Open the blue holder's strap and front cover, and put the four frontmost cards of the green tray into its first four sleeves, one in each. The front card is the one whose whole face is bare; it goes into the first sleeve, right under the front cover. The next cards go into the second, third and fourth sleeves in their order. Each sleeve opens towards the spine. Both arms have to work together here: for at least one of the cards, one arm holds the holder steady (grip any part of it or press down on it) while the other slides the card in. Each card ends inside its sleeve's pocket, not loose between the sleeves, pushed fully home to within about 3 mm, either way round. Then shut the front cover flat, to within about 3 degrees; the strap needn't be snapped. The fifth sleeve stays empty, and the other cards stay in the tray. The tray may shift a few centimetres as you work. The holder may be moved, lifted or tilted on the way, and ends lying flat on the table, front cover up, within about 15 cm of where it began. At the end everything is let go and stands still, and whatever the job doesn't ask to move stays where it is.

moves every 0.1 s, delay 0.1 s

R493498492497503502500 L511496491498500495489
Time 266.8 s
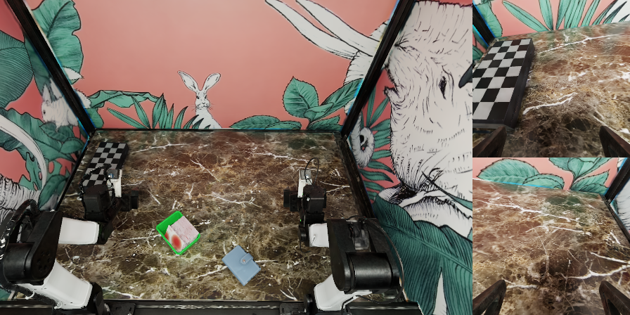C551 R563701380510544589599488495094 L403705380494546589599513500094

R486496484493506504500 L523492482496500491489
R481493477491508506500 L532488473494499487494
R482493474489511507500 L533488470493498484489
R486497472486514507500 L530495467490496483490
R487499472485515507500 L528503465487495483494
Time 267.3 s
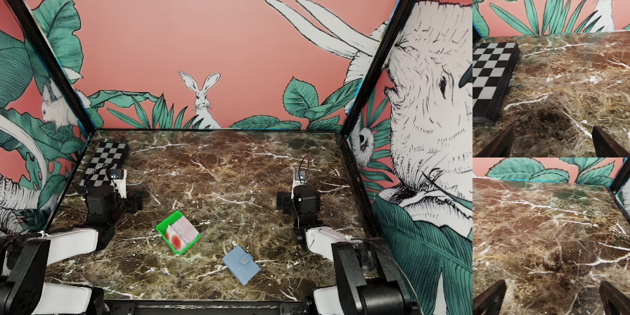C551 R554698373510552585599494491094 L416697374504547588600499496073

R488499471485515507500 L528507463486495484489
R489500469485516507500 L527507464486495484489
R490500469485516506500 L526507465486494484494
R489500468486516506500 L525506465487494484489
R490499468486516505500 L526504466487493485489
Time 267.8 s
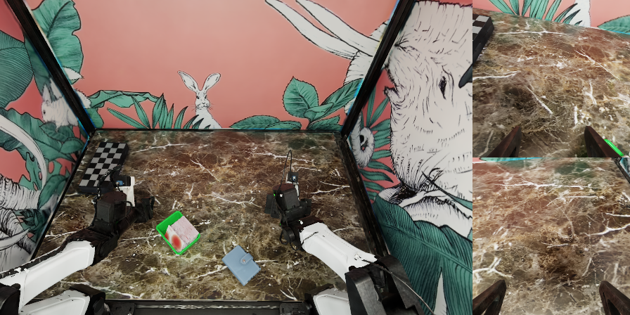C551 R545696364514566573598501480094 L430696361515556581598479496058

R490499468486516505500 L525500469489493485494
R490499468487516505495 L525499470489493485489
R490501468487517505495 L525496472490492484489
R491504468486516504500 L525493475492492484494
R491505468486516504490 L526493476492492484489
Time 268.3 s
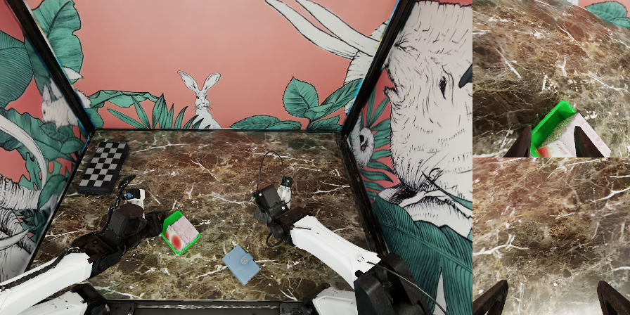C551 R537696354516578560594506467090 L444697347526563573592461500042

R490504468487516504490 L526494476492491484489
R488504468487515504494 L526494477493491484494
R487506468487514504490 L527495478493491483489
R486507468486514505490 L527496479493491483489
R486508468486514505494 L527498480493491484494
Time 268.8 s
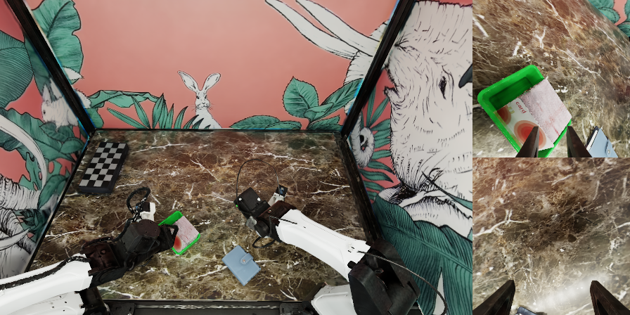C551 R530698344518587545588507453071 L458698335537565566583445507022

R484508468486514505490 L529499480493491483493
R484508467486513505490 L531498481494491482493
R484508467486513505495 L531497482495491481500
R484508467486513505490 L532498482495491481494
R483508467485513505490 L532500482495491481494
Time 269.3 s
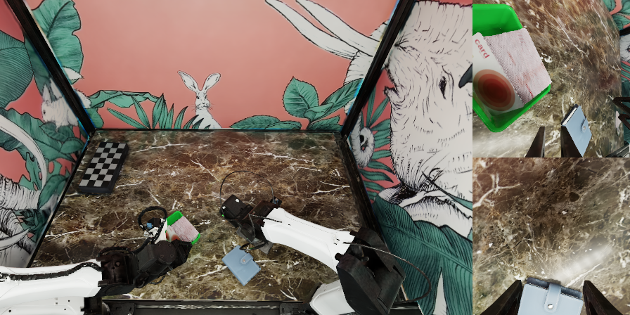C551 R521702334514594530580507441057 L471701323547564560573433515013

R483508467485513505494 L532502482494492482500
R483508467485513504490 L532503482494492481500
R483508467486512504490 L533503481494492481500
R485507469486512503495 L532503482495492481500
R491504476489509502500 L523499490496493485500
